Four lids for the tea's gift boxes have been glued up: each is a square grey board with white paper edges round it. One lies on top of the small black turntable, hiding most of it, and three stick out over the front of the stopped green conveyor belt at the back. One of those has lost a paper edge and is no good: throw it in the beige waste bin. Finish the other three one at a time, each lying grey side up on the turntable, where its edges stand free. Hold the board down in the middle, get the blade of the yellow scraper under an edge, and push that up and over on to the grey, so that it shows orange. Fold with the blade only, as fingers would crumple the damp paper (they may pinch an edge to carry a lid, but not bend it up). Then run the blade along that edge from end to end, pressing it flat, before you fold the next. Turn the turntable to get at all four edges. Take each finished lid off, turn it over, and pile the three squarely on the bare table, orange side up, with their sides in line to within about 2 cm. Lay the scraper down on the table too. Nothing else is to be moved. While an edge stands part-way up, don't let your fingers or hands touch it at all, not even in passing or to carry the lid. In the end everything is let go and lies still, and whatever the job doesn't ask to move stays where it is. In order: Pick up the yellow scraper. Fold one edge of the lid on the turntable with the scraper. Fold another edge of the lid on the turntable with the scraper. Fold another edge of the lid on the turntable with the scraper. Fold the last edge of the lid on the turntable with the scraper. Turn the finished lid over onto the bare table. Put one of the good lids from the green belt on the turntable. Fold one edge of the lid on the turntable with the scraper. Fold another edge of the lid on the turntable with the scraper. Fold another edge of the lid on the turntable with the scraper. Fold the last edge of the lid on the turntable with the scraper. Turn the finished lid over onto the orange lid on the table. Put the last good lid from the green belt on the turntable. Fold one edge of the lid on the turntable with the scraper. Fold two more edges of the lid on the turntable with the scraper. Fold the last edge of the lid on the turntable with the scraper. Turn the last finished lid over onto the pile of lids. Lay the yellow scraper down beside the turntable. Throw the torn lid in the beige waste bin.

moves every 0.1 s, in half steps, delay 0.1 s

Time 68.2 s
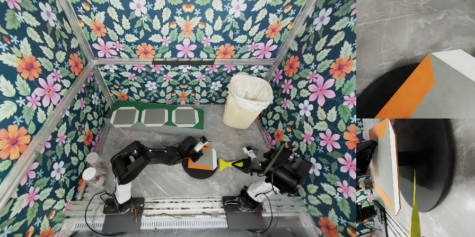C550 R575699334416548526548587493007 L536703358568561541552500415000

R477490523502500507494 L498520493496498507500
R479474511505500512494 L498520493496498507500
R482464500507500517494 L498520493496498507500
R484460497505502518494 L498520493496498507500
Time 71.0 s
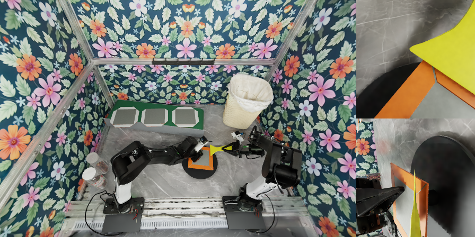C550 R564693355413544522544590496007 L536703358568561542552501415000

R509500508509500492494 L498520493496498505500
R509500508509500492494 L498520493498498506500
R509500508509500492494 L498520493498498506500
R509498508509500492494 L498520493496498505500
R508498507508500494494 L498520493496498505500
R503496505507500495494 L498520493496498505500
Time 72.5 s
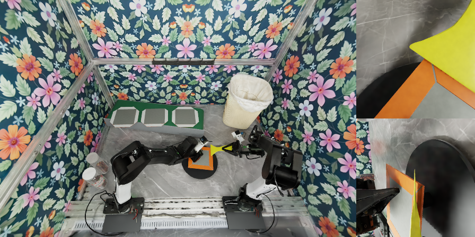C550 R565694355415546524548588500007 L536703358567561542552501415000

R493516438476498503494 L498520493496498505500
R493514430477496501494 L498520493496498505500
R492512424484496500494 L498520493496498505500
R492512421489494498494 L498520493496498505500
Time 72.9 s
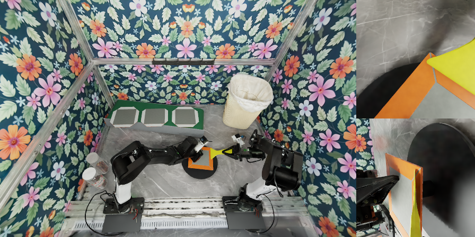C550 R564695349414545522545589495007 L536703358567561542552501415000

R490512414489494498494 L498520493496498505500
R489510413489494498494 L498520493498498506500
R490510411489494498494 L498520493496498505500
R488510410489492498494 L498520493496498505500
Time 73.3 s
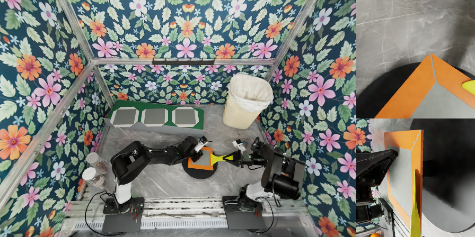C550 R563695340414545522545589496007 L536703358567561542552501415000

R488510410489490498494 L498520493496498505500
R485510407490488496494 L498520493496498505500
R483504408493486499494 L498520493496498507500
R481500406493484502494 L497520495496498507500
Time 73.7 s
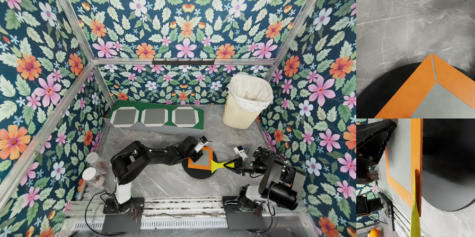C550 R562695328414545523545589496007 L536703358568561542552501415000

R488478423498486511494 L497520495496498507500
R490460438501486520494 L497520495496498505500
R497454460504490522494 L497520495496498505500
R501454477504494522494 L498520493496498505500
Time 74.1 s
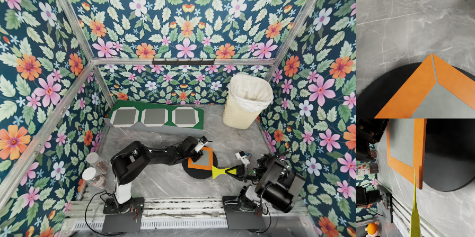C550 R563693321413543522544590499007 L536703358567561542552501415000

R512468489498496517494 L502518494
R521480497492496512494 L507516495499500502500
R531488504489496509494 L513516498
R540490509489496509494 L518516497500498500500
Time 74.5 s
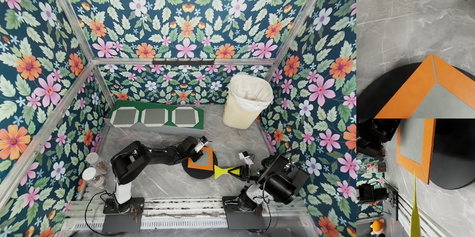C550 R566691321411539523540592502007 L536703358567561542552501415000

R546492514491498508494 L526486501506498490500
R549492517491498508494 L530456508511498481500
R551492518491498508494 L535420515518498470500
R551494518489498509494 L544384520523498462500
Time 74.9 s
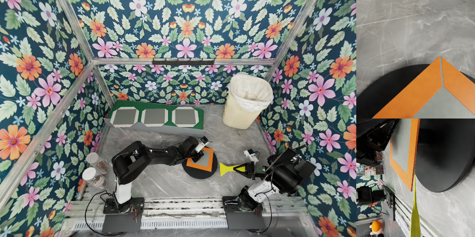C550 R577693326412540524542591501007 L537703358568560542552501415000

R549494517489498509494 L554348526531500450500
R546494514491500511494 L563312531537500439500
R538492512491500511494 L569282537542500431500
R529490509489500512494 L575258539547500425500
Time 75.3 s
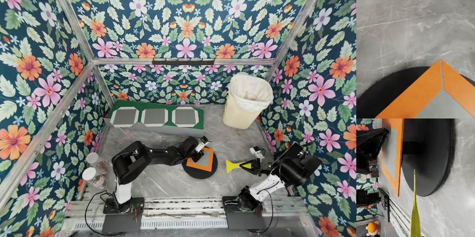C550 R586694331413542525543590500007 L538701359569557543553500415000

R513486501491500513494 L574272519533486420500
R501484496490500515494 L571290501517474417500
R494482489490500515494 L563314468497456407514
R491482489488498516494 L555334447481442398507
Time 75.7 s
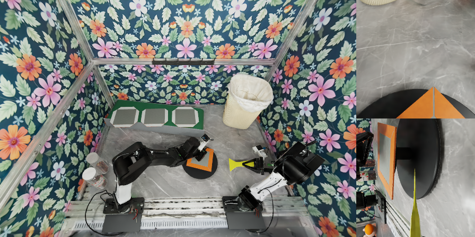C550 R589695332413543525544590500007 L543696357572549550560493421002

R491482489488498516494 L534350434468430384524
R491482489490498515494 L520354435462420374517
R489482491490500515494 L503354439460416364531
R489480491491500513494 L492354440459414355520
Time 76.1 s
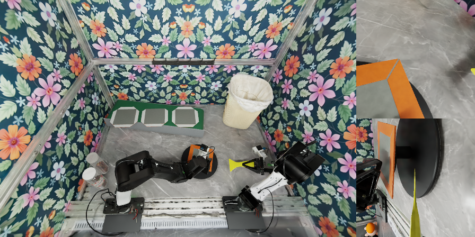C550 R589695332413542525543590500007 L544699340564543564577462449034

R488480492491500513494 L477360438460416345512
R488478492491500513494 L465370434461418341500
R488478492491500513494 L455386436464426341500
R487478491491500513494 L448404438466430342500
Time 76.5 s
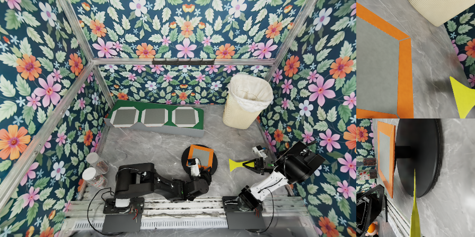C550 R589696332412542524543590500007 L539697328555530578567428481045

R487478491491500513494 L457434455472444361500
R487478491491500513494 L470456468476454378500
R487478491489500512494 L489478488485468402500
R487478491489500512494 L505490497489480419500
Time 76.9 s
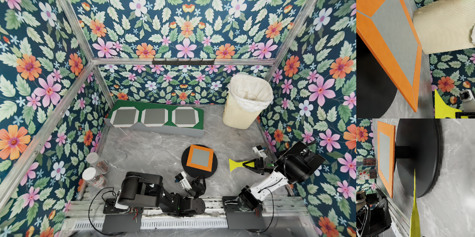C550 R590696332412542524543590500007 L530702320542516589533406502045

R487478491489500512494 L517486499491488431500
R487478491489500512494 L525476498494494437500
R487478491489500512494 L531448495495496439500
R487478491491500513494 L531434495495496442500
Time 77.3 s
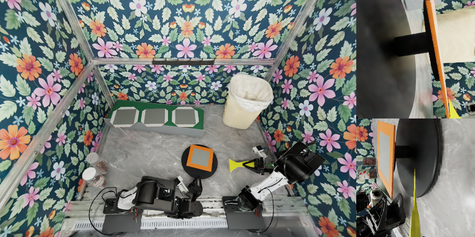C550 R590696332412542524543590500007 L528713321539515591527404504045

R487478491491502513494 L532420494495498445500
R487476491491502513494 L532422494495498448500
R487476491491500513494 L531424492495498451500
R487478491491500513494 L531424492495498451500
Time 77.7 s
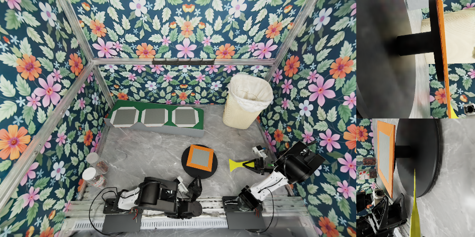C550 R590696332412542524543590500007 L528712321539514591523403504045

R487478491491500513494 L529428494496498454500
R487476491491500513494 L525434496496498459500
R487478491491500513494 L518448495498500466500
R487478491491500513494 L510466495497500476500
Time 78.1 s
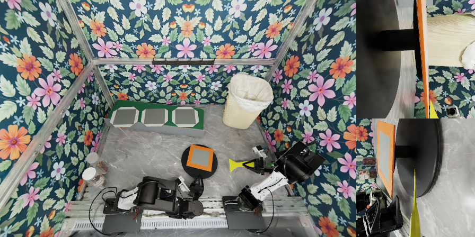C550 R590696332412542524543590500007 L531705321539509592510401506045

R487476491491500513494 L505482497498502485500
R487476491491500513494 L504490498499502492500
R487476491491500513494 L503494500
R487476491491500513494
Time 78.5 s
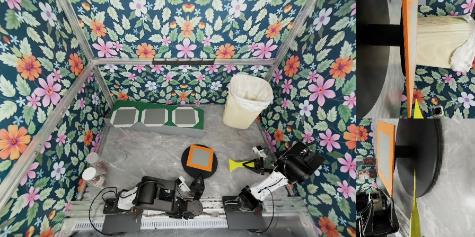C550 R590696332412542524543590500007 L532702320540507591502400506045

R487476491491500513494
R487476491491500513494 L501506498
R487476491491500513494 L500506500
R487476491491500513494 L500506500
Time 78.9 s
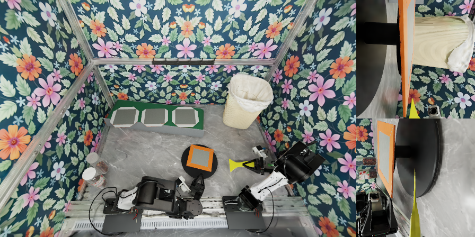C550 R590696332412542524543590500007 L532702320540506591502400506045

R487478491491500513494 L500506500
R487476491491500513494 L500506500
R487476491491500513494 L500506500
R487476491491502513494 L500506500
R487476491491502513494 L503508505
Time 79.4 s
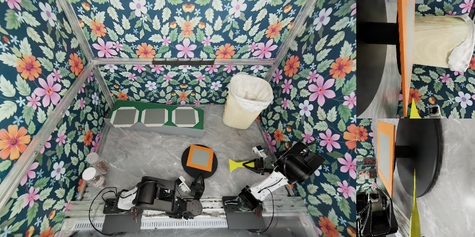C550 R590696332412542524543590500007 L532702320540506591502400506045

R487478491491500513494 L508510512500498503500
R487478491491500513494 L513512525502494504500
R487476491491500513494 L519514533502492504500
R487476491491500513494 L523516544500490506500
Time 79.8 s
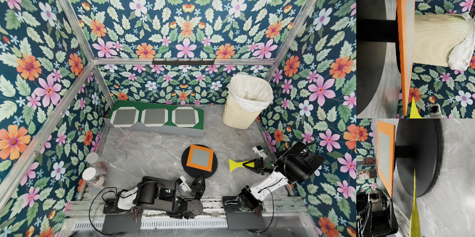C550 R590696332412542524543590500007 L534702322540506592502400506045

R487476491491500513494 L521518545499490504500
R487476491489502512494 L523518544499490504500
R487476491489502512494 L521522543499490504500
R487478491489500512494 L517522536499490504500
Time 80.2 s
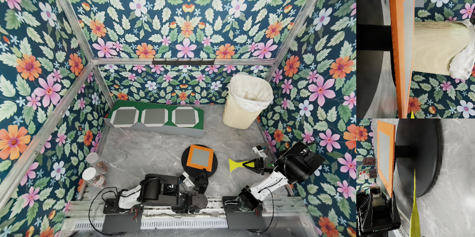C550 R590696332412542524543590500007 L538703328535506594502400506045

R487478491489500512494 L513518530500492503500
R487478491489502512494 L508516521
R487478491489500512494 L504514514
R487478491491500513494 L501512508
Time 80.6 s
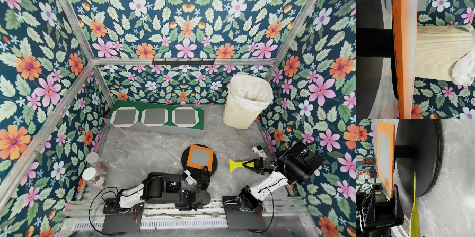C550 R589696332412542524543590500007 L539704331532506594502400506045

R488478492491500513494 L502510507
R488478492491500513494 L502510507
R488478492491500513494 L502510507
R488478492491500513494 L502508507
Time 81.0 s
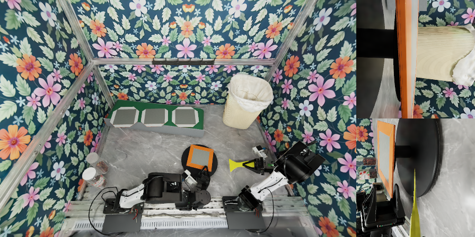C550 R589696332412542524543590500007 L539704332532506595502400506045

R488478492491500513494 L500504506
R488478492491500513494
R487476491491500513494
R488478492491500513494
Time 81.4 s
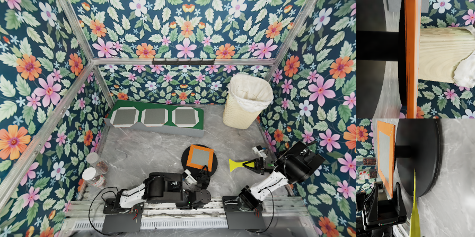C550 R589696332412542524543590500007 L539705332531507595502400506045

R488478492491500513494
R488476492491500513494
R487478491491500513494 L500502500500500500460
R487476491491500513494 L500502500500500500460
R488478492491500513494 L500502500500500500474
R487476491491500513494
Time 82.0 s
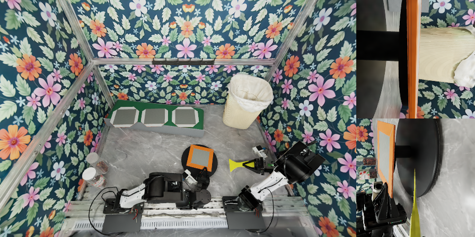C550 R589696332412542524543590500007 L539705332531506595503400506004

R487476491491500513494
R488476492492500512494
R488476492492500512494 L498486499
R488476492492500512494 L497470500
R488476492492500512494 L496442499
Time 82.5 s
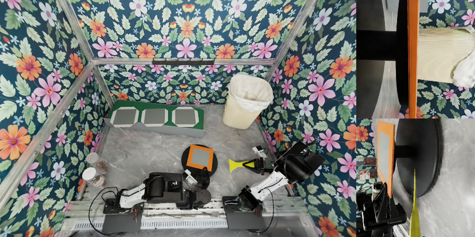C550 R589696332412541524543590500007 L539704332531506595503400506003

R488476492492500512494 L496414499
R488476492492500512494 L492398501500500503497
R487476491492500512494 L488392505499498507497
R487476491491500513494 L470416516502496534497
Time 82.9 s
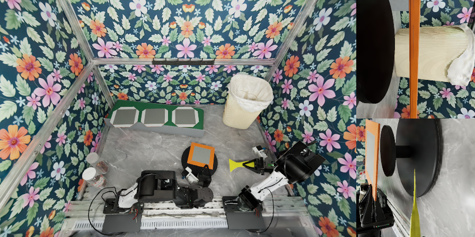C550 R590696332412542524543590500007 L540695332531507595505400506003

R487476491491500513494 L456438526504494559497
R487476491489502512494 L433468537505494592497
R487476491489502512494 L415486542505492619497
R487476491489502512494 L395496544503494636497
